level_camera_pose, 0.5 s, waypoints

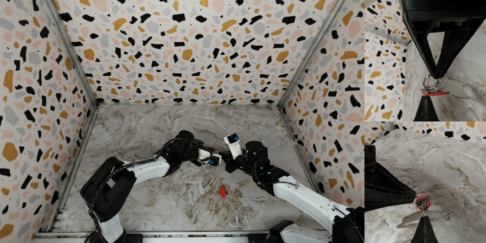R 187 728 427, -56 52 64, 80 16 57, 2. L 144 720 445, 83 39 39, -7 78 -63, 2. Camera 875, 2 77 64, 100 -2 0
R547682357444552564580516557002 L536680361583539539493578437002

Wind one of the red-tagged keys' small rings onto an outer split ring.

R546679358441514579580517557001 L535683361587536534504564423000
